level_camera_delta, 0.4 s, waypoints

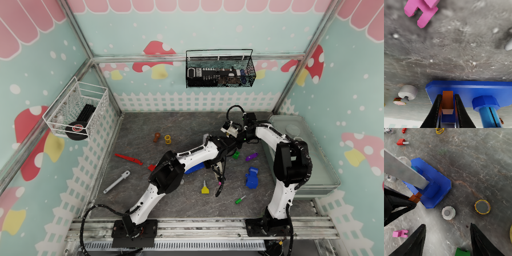R 193 778 512, -67 73 9, 40 25 88, 59. L 101 833 420, -8 97 22, -91 2 -41, 14. Camera 883, 0 78 63, 100 0 0

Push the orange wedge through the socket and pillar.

R500500500500500500501 L495503511505500505487
